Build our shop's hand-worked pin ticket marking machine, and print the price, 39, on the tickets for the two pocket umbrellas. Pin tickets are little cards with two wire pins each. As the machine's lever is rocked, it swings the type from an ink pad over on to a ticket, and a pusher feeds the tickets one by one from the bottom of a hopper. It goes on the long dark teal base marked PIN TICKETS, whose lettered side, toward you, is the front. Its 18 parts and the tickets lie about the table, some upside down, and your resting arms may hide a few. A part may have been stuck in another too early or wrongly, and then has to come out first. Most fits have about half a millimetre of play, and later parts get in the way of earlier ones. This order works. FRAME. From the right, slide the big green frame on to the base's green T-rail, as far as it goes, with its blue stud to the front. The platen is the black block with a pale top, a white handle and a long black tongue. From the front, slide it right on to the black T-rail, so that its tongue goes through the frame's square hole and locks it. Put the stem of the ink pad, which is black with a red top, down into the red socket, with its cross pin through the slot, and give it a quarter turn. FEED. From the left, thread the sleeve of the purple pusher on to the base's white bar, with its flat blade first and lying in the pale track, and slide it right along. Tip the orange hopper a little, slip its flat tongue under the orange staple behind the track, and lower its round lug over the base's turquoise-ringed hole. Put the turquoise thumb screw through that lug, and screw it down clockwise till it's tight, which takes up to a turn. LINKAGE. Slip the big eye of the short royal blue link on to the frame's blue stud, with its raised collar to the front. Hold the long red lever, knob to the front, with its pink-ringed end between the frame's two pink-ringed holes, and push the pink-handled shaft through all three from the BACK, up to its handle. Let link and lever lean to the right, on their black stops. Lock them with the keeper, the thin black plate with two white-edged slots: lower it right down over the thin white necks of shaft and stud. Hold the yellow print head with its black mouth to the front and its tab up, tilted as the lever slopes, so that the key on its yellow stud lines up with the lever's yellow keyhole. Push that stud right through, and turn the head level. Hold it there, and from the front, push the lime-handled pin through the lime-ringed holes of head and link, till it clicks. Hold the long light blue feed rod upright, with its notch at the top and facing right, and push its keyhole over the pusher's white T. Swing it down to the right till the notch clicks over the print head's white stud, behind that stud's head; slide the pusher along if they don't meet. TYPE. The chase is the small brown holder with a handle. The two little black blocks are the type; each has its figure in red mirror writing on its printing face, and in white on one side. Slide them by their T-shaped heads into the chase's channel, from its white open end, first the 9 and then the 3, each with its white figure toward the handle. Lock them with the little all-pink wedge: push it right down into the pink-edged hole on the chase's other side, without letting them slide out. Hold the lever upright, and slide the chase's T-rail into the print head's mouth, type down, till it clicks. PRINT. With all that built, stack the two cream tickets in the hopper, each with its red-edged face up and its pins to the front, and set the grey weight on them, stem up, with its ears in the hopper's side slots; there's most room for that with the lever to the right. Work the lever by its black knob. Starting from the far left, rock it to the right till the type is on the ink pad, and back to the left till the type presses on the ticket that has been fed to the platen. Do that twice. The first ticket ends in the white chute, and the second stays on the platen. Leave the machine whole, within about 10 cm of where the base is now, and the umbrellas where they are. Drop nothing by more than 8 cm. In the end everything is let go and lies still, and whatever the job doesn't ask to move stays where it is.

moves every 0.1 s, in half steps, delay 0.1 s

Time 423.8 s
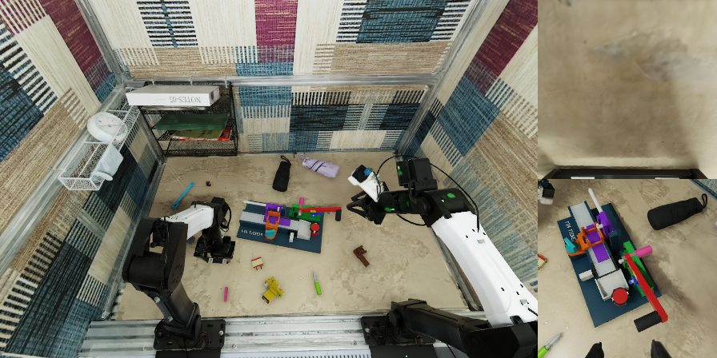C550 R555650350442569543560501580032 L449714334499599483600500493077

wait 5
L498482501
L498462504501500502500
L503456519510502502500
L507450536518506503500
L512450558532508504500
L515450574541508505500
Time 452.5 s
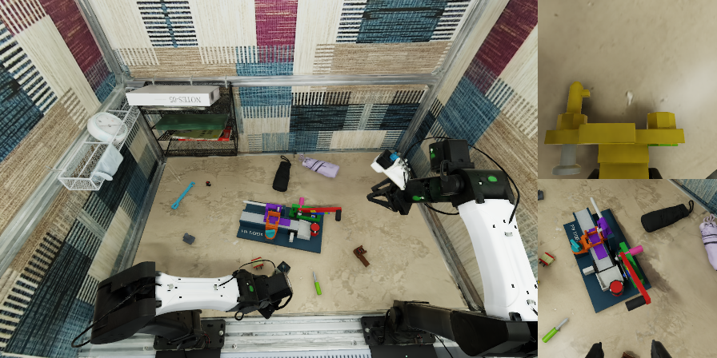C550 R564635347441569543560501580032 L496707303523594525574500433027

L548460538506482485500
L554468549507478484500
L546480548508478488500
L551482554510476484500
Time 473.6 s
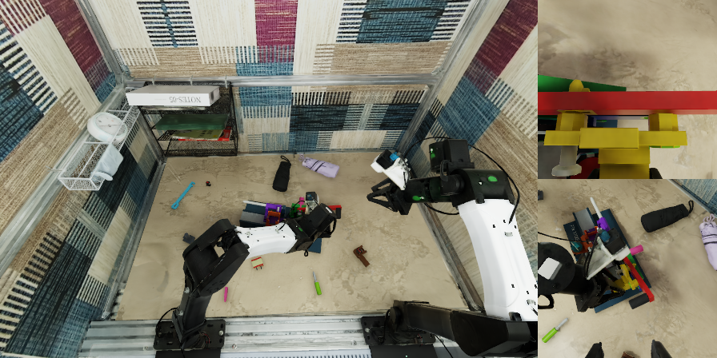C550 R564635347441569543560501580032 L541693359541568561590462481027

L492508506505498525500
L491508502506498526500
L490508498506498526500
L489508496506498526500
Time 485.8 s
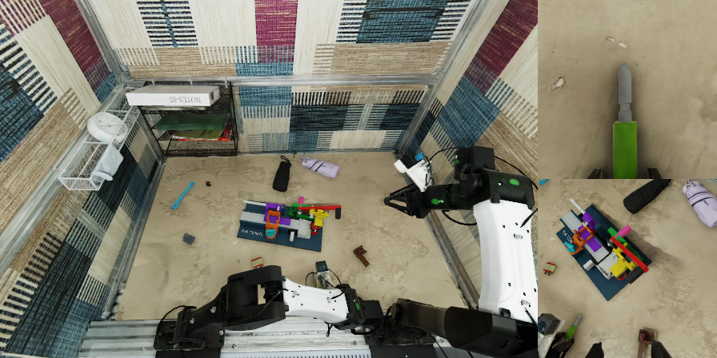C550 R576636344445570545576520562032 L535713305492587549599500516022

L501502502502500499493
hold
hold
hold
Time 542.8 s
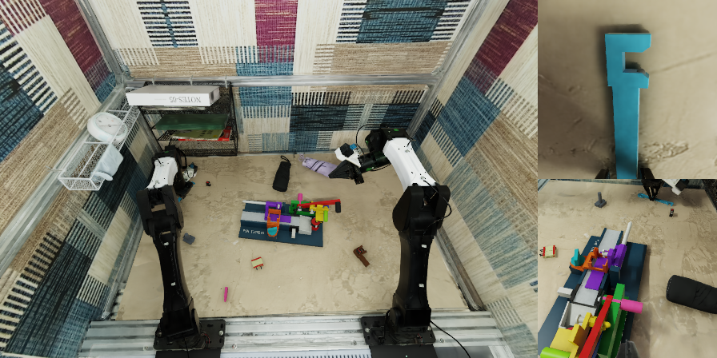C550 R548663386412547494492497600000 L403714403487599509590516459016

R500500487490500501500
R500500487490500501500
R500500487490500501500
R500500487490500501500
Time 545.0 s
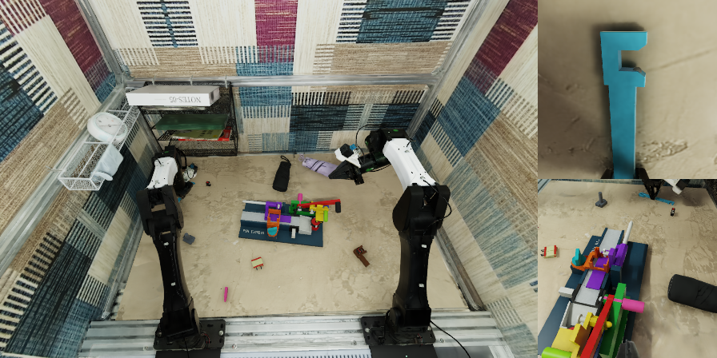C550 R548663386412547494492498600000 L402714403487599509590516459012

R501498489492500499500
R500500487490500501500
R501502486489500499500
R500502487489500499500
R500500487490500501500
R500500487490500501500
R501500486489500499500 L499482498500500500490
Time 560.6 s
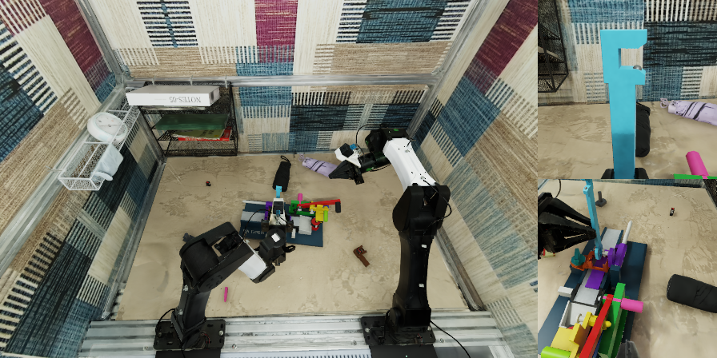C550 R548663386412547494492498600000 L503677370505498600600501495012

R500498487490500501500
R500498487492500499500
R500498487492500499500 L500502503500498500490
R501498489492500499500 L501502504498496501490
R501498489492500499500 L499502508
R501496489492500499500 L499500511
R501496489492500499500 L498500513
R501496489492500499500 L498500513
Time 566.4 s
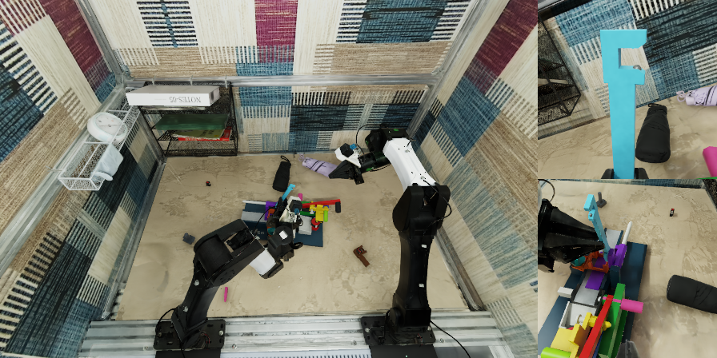C550 R548663386412547494492497600000 L508677373501494600593536501012

R500500487492500499500 L512500492504502526490
R500498487492500499500 L513502494505502525490
R501498489492500499500 L515502493505502522490
R501498489492500499500 L515504493504502520490
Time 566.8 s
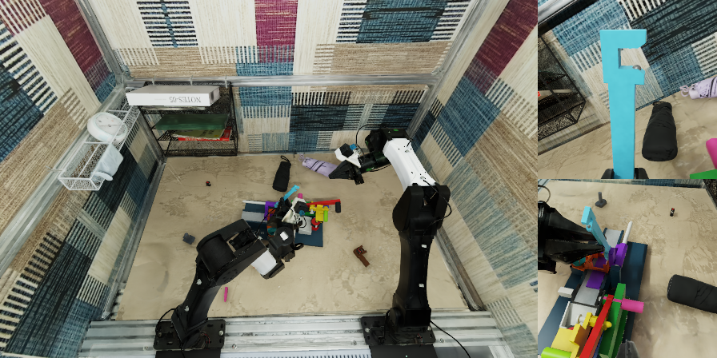C550 R548663386412547494492498600000 L509678373502493600588548502012

R501498489492500499500 L515504493504502520490
R501498489492500499500 L516504491502502521490
R501498489492500499500 L516504491504504523490
R501498489492500499500 L516504491504504523490
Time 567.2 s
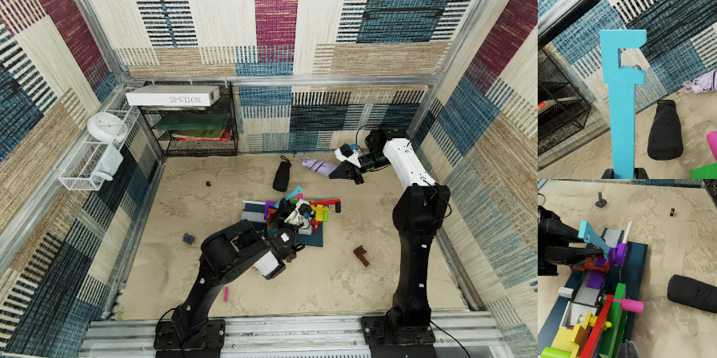C550 R548663386412547494492498600000 L510678373502492600581558503012

R501498489492500499500 L516506491504504523490
R501498489492500499500 L516506491505504525490
R500498487492500499500 L516506491505504525490
R500498487492500499500 L515506490505504525490
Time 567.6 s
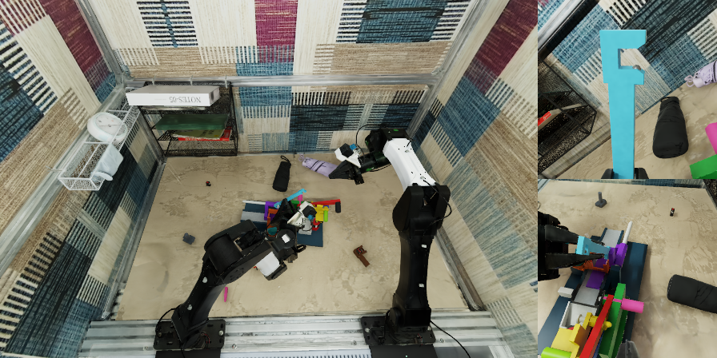C550 R548663386412547494492498600000 L512679373503491600573568504012

R501498489492500499500 L515506490505504525490
R501498489492500499500 L515506490505506525490
R501498489492500499500 L515506490505506525490
R500498487492500499500 L517506489505506525490
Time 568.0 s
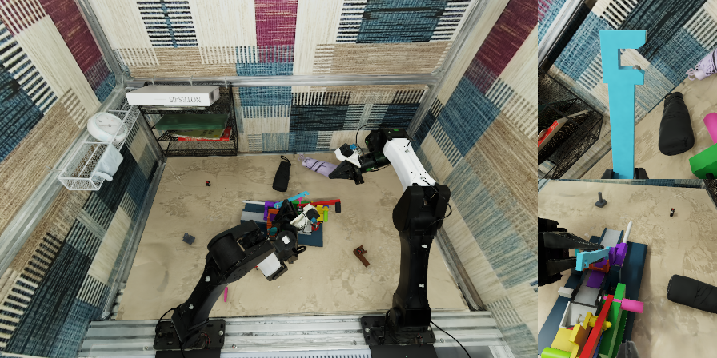C550 R548663386412547494492498600000 L513681373504491599564577505012

R500498487492500499500 L517506489507506523490
R501498489492500499500 L519506489507506523490
R501498489492500499500 L519506489508506522490
R501498489492500499500 L519506489502508521490
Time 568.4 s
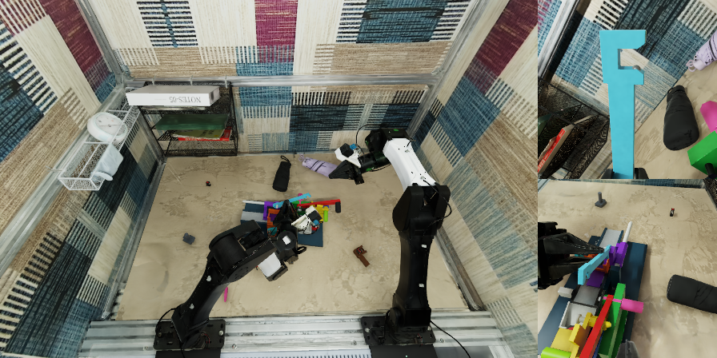C550 R548663386412547494492497600000 L513682373504491599553585505012

R500500487492500499500 L515504490503508516490
R500500487490500501500 L515502490502508509490
R500500487490500501500 L515500490503508503490
R500500487490500501500 L514498488502508499490
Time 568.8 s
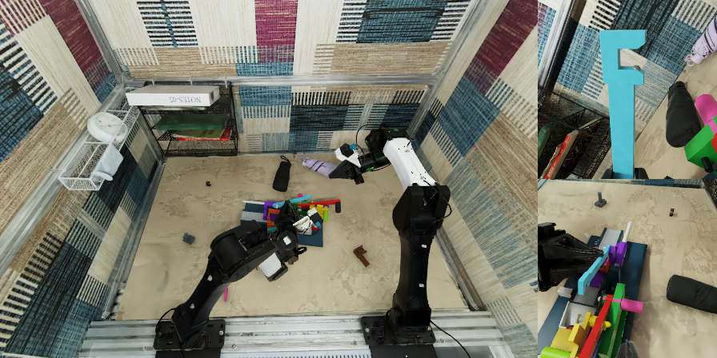C550 R548663386412547494492497600000 L514683373505491599546588505012

R500500487490500501500 L512498490502508499490
R500500487490500501500 L512498490503506497490
R500500487490500501500 L511498491503506497490
R500500487490500501500 L509498492503506497490
R500500487490500501500 L508498494502506496490
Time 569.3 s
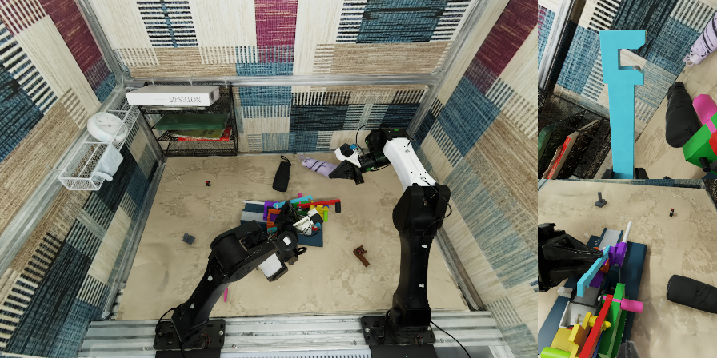C550 R548663386412547494492497600000 L515683372507491599546589505012

R500500487490500501500 L503498495
R500500487490500501500 L499498496
R500498487490500501500 L496498498
R500500487490500501500 L496496498
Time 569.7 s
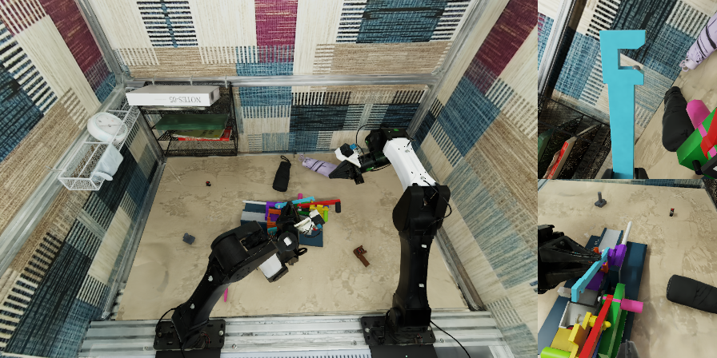C550 R548663386412547494492497600000 L516683372509491599546589504012

R500500487490500501500 L494496500
R500498487492500499500 L496496498
R500498487490500501500 L496496498
R501500489490500501500 L497496500
R501500489490500501500 L496496501
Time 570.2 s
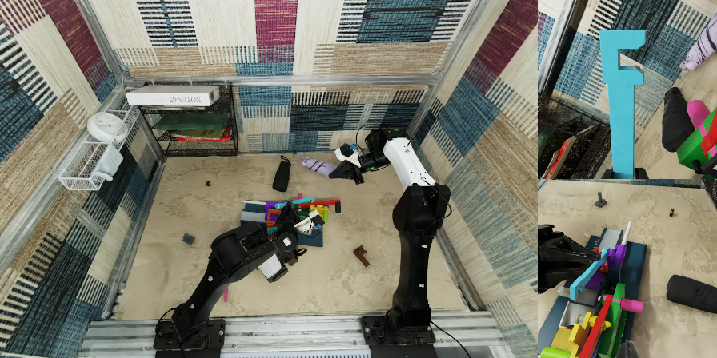C550 R548663386412547494492497600000 L516683372509491599547588504012

R500498487490500501500 L496498501
R500498487490500501500 L496500498505496506490
R500498487490500501500 L499500498502496514490
R500498487490500501500 L499500498502496514490
R500498487490500501500 L497500500502496512490
R500498487490500501500 L499498498501498507490
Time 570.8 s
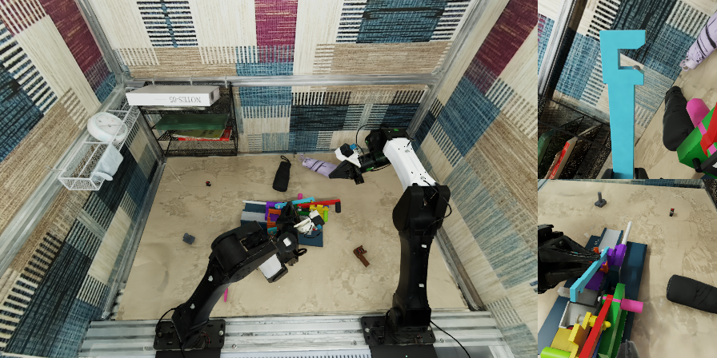C550 R548663386412547494492497600000 L516683372509491599544589504012

R500498487490500501500 L500498500502498506490
R500498487490500501500 L499498498502498506490
R500498487490500501500 L499498498502498506490
R500498487490500501500
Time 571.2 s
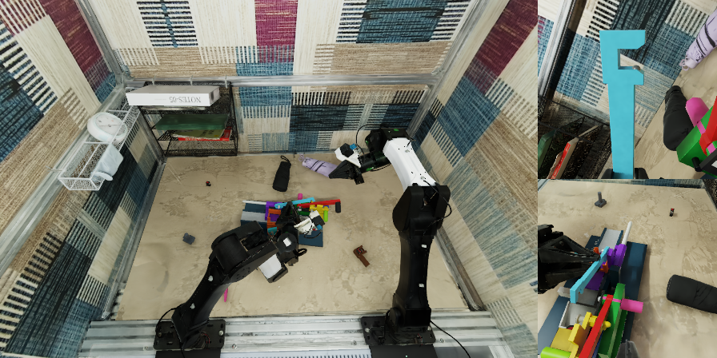C550 R548663386412547494492497600000 L516683372509491599543590504012

R500498487490500501500
R500498487490500501500
R500500487490500501500 L497496500
R500498487490500501500 L497496500
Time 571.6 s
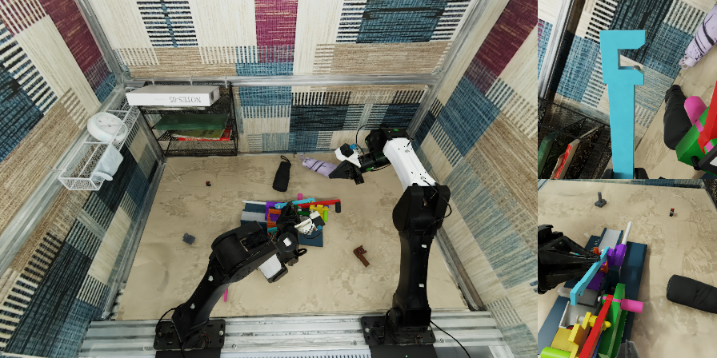C550 R548663386412547494492497600000 L516683372510491599541591504012

R500498487490500501500 L497496500
R500498487490500501500 L497496500
R500500487490500501500 L497496500
R500498487492500499500 L499498498505498503490
R501498486492500499500 L502498499502498509490
R501498486492500499500 L502498499502498509490
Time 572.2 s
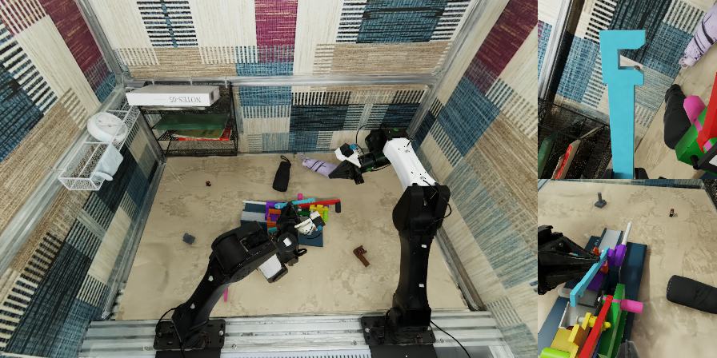C550 R548663386412547494492497600000 L516683372510491599539592504012

R501500486492500499500
R500498487492500499500
R500500487492500499500 L500496500
R501500486492500499500 L500494500
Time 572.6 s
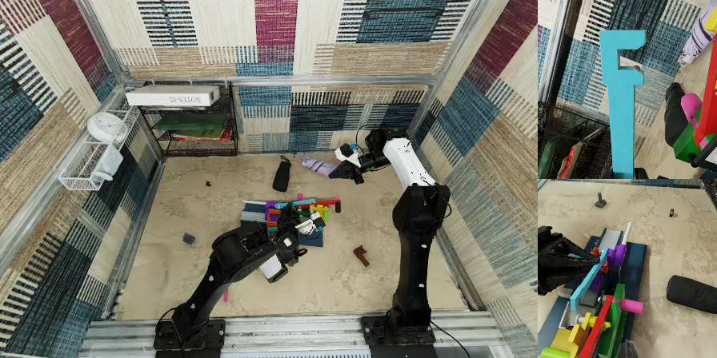C550 R548663386412547494492497600000 L516684372510492599536593504012

R501498486492500499500 L500494500
R502498487492500499500 L499494498
R501496489492500499500 L497494500
R501496489492500499500 L497494500
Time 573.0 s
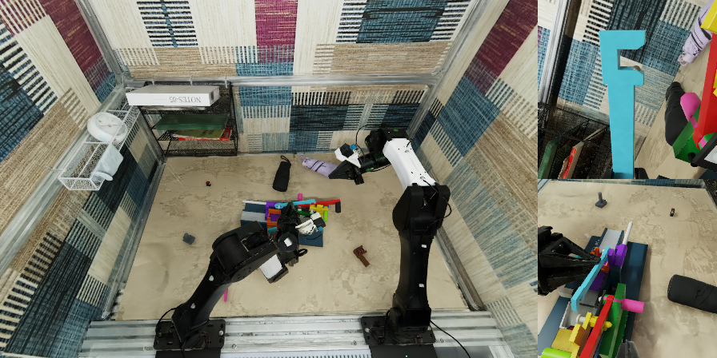C550 R548663386412547494492498600000 L516684372510492599535593504012

R500496487492500499500 L499494498
R500496487492500499500 L499494498
R501496489492500499500 L497494500
R501496489492500499500 L497494500
R501496489492500499500 L500496500503502503490
R500496487492500499500 L500496500
R500498487492500499500 L500496500
R500498487492500499500 L498496501
R501498489492500499500 L498496501
R501498489492500499500 L500494500
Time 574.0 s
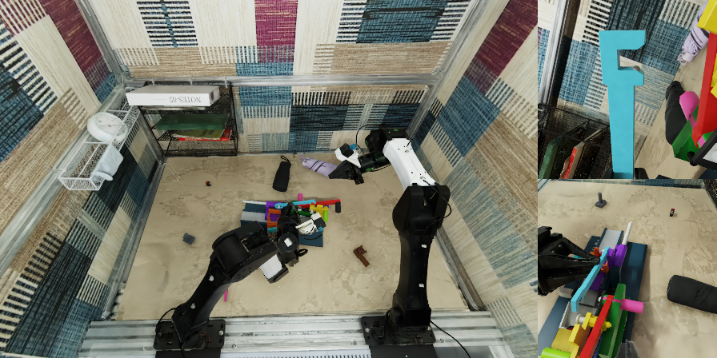C550 R548663386412547494492498600000 L516684372510492599534594504012

R501498489492500499500 L498494501
R500498487492500499500 L498494501
R500500487492500499500 L500494500
R500500487492500499500 L498494501
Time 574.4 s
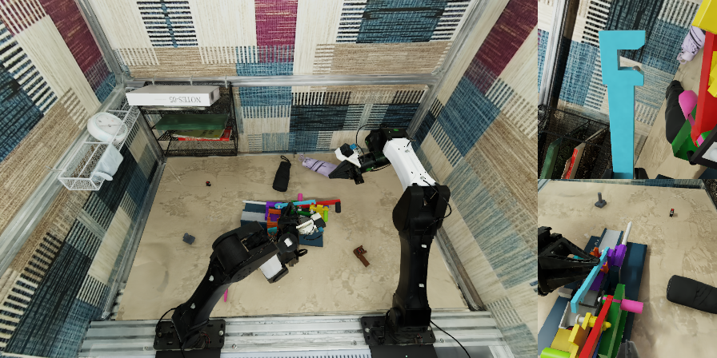C550 R548663386412547494492497600000 L516684372510492599533594504012

R502500487492500499500 L498494501
R502500487492500499500 L498492501
R500500487492500499500 L500492500
R500500487492500499500 L500492500503500495490
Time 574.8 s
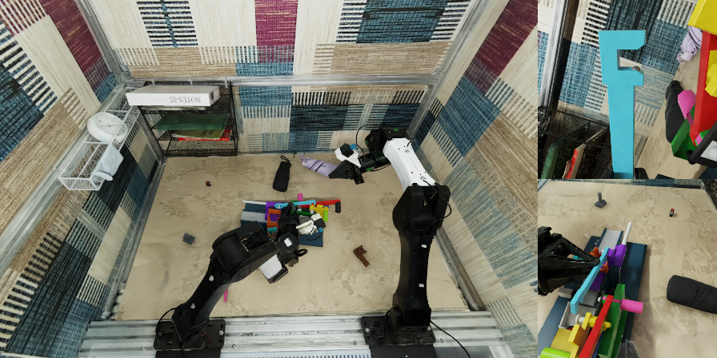C550 R548663386412547494492498600000 L516684372510492599532595504012

R500500487492500499500 L500492500
R502500487492500499500 L501496502504500505490
R501500489492500499500 L501496502
R500498487492500499500 L500496500
R500498487492500499500 L502494499
R501498489492500499500 L502494499
R501498489492500499500 L500494500
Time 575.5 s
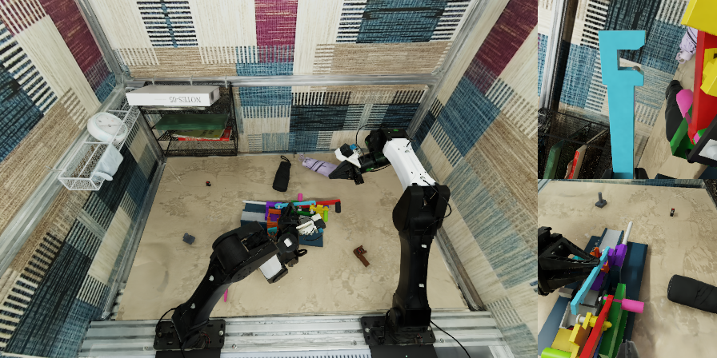C550 R548663386412547494492498600000 L517685371511492599530595504012

R501496489492500499500 L500494500
R501496489492500499500 L500494500
R501496489492500499500 L500494500
R500496487492500499500 L500492500
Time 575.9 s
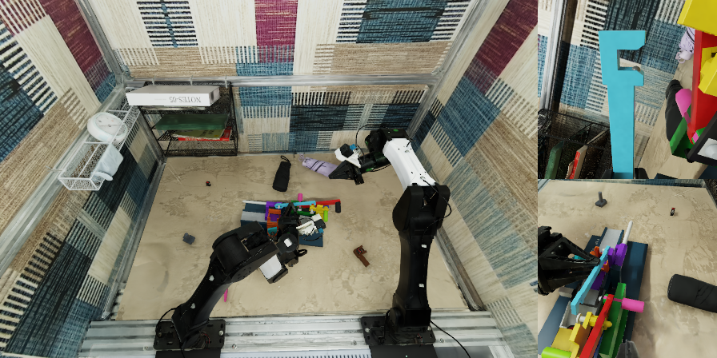C550 R548663386412547494492498600000 L517685371511492599529596504012

R500496487493500501500 L500492500
R501496489493500501500 L500492500
R501496489493500501500 L500492500
R498496488493500501500 L500492500
R498496488492500499500 L500492500
R498496488492500499500 L501496502504502507490
R501496489493500501500 L501496502504502507490
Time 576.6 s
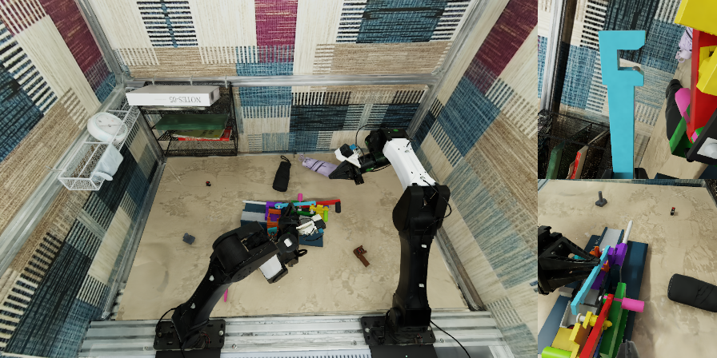C550 R548663386412547494492498600000 L517685371511492599528596504012

R501496489493500501500 L503496500504502507490
R501496489493500501500 L502494499
R498496488492500499500 L502494499
R501496489492500499500 L502492499
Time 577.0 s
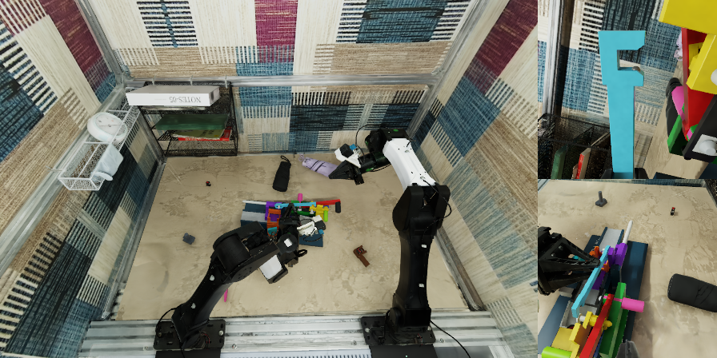C550 R548663386412547494492498600000 L517685371511493599524597504012

R501496489493500501500 L502492499
R501496489492500499500 L502492499
R500498487490500501500 L500492500
R500498487490500501500 L500492500
R500498487490500501500 L502492499
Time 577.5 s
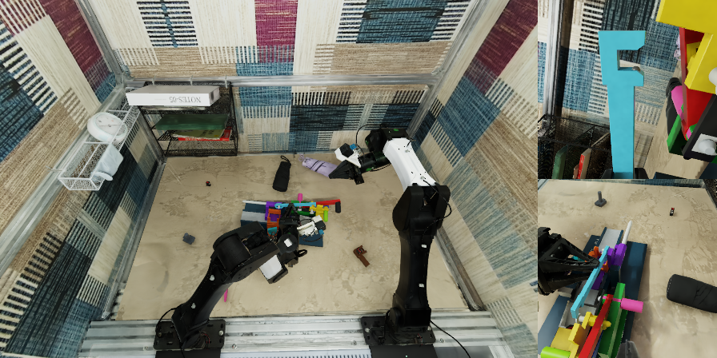C550 R548663386412547494492497600000 L517685371512493599523597504012

R500498487490500501500 L502492499
R500498487490500501500 L500492500
R500498487490500501500 L500492500
R500500487490500501500 L500492500
R500500487490500501500 L502498499497502503490
R500500487490500501500 L502504499492504509490
R500500487490500501500 L502506499492504509490
R500500487490500501500 L500506500492504515490
R500500487490500501500 L500508500488502520490
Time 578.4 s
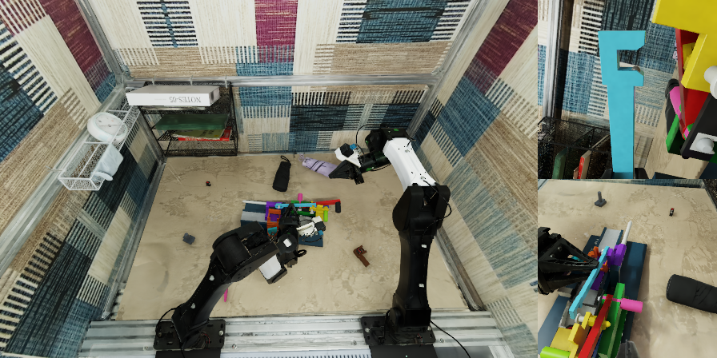C550 R548663386412547494492497600000 L517686371513493599522597504012

R500500487490500501500 L500510500488502526490
R500500487490500501500 L500512500486500530490
R500500487490500501500 L500514500487498532490
R500500487490500501500 L500514500486498533490
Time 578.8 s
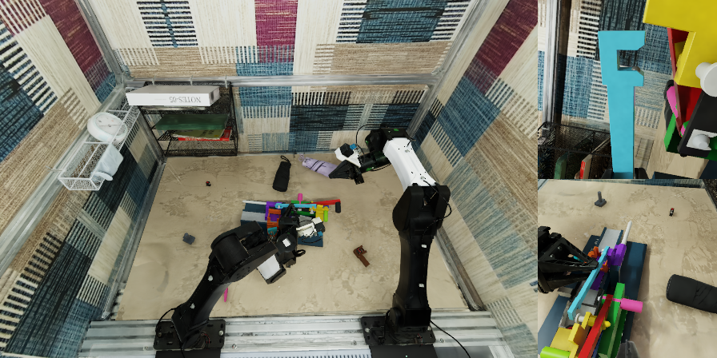C550 R548663386412547494492497600000 L517686371516494599518598503012

R500500487490500501500 L498512501488496529490
R500500487490500501500 L498510501488496526490
R500500487490500501500 L497510503488496523490
R500500487490500501500 L495508504488496520490
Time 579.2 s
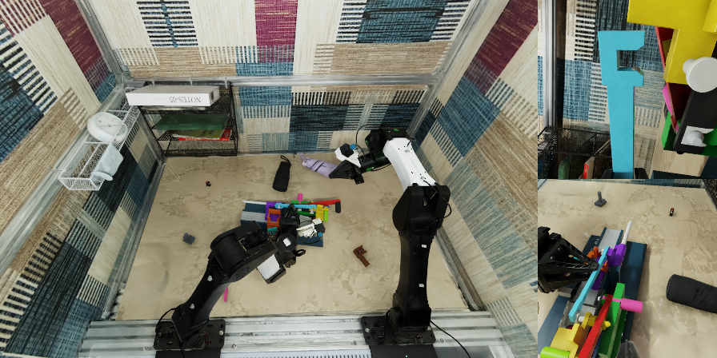C550 R548663386412547494492497600000 L517687371516495599514599502012

R500500487490500501500 L495508504488496520490
R500500487490500501500 L498508501490496519490
R500500487490500501500 L498506501492498515490
R500500487490500501500 L498506501495496512490
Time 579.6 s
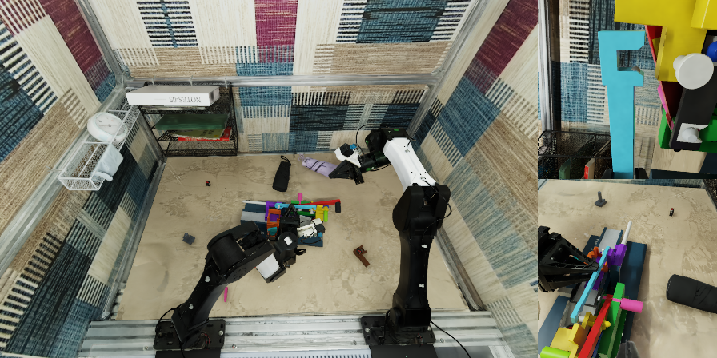C550 R548663386412547494492497600000 L517687371516499599509600499011

R500500487490500501500 L498506501495496510490
R500500487490500501500 L498504501498496507490
R500500487490500501500 L498504501498496504490
R500500487489500499500 L498504501
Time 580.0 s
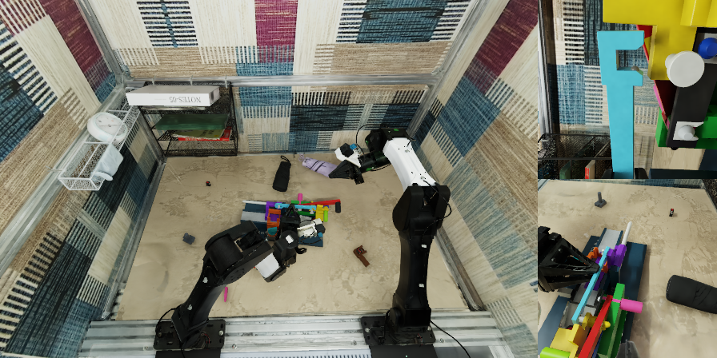C550 R548663386412547494492497600000 L517687371516501599506600498011

R500500487489500499500 L497502500
R501500486489500499500
R501500486489500499500
R501500486489500499500
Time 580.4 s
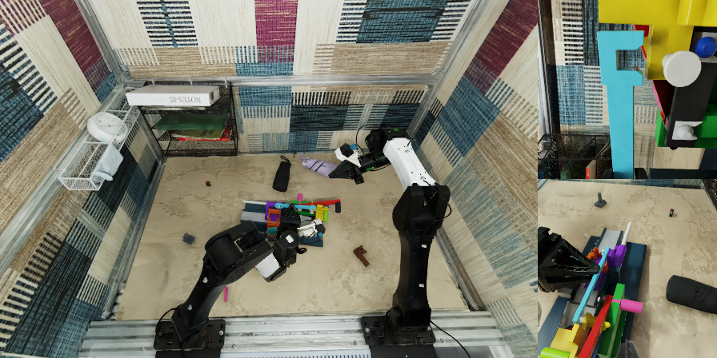C550 R548663386412547494492497600000 L517687371516502599505600498011

R501500486489500499500
R501500486489500499500
R501500486489500499500
R501500486489500499500
R501500486489500499500 L499500498502500506490
R500500487489500499500 L500498497503500513490
R500500487489500499500 L500504497504500517490
R501500486490500501500 L499506496504500520490
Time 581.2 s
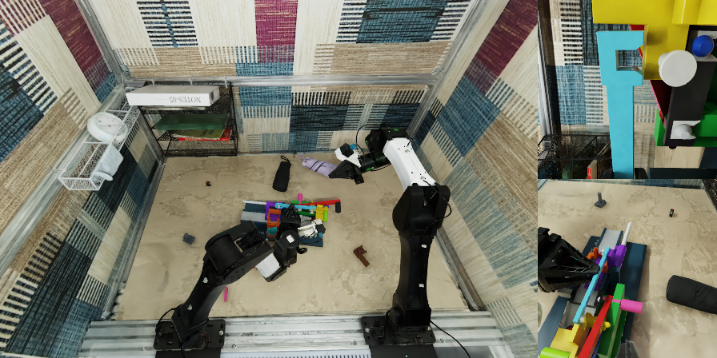C550 R548663386412547494492497600000 L518688371515502599501600498011

R501500486492500499500 L499504496504500515490
R501500486490500501500 L499502496503500510490
R500500487489500499500 L499500496504500505490
R500500487489500499500 L497500497
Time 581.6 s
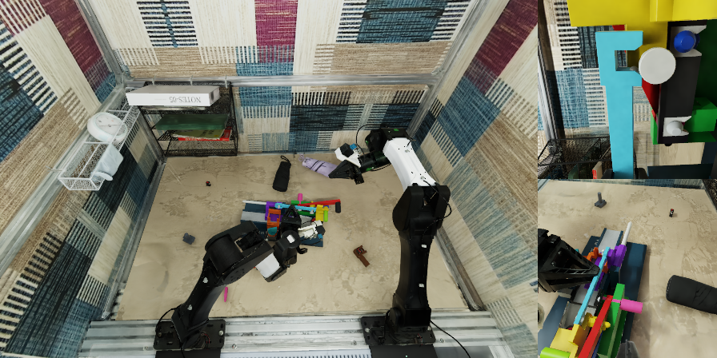C550 R548663386412547494492497600000 L518688371515503599496600498011

R500500487489500499500
R501500486492500499500
R501500486492500499500
R500500487492500499500
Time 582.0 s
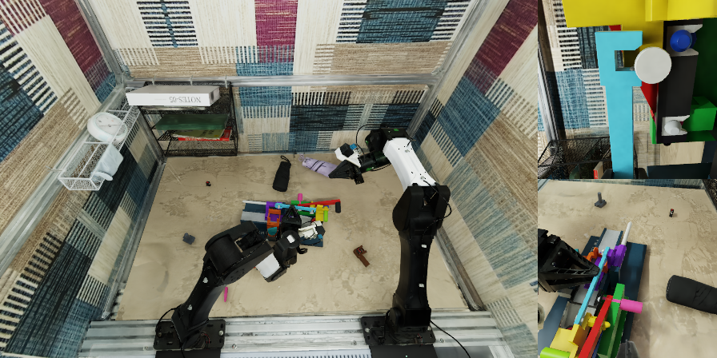C550 R548663386412547494492497600000 L518689371515503599494600498011

R500498487492500499500
R501498489492500499500
R501498489492500499500
R500498487492500499500
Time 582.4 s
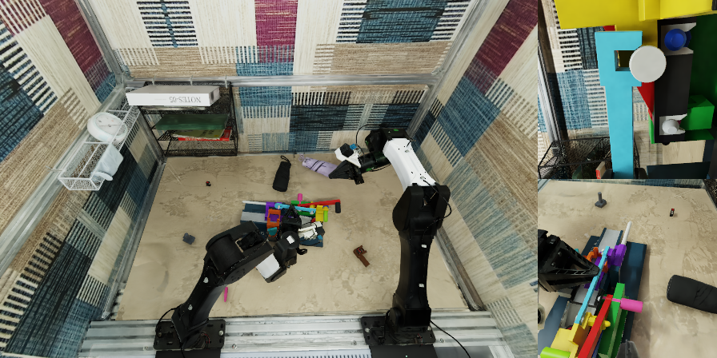C550 R548663386412547494492498600000 L517689371515503599493600499011

R500498487492500499500
R501498489492500499500
R502498487492500499500
R501498489492500499500 L500500500499500498490
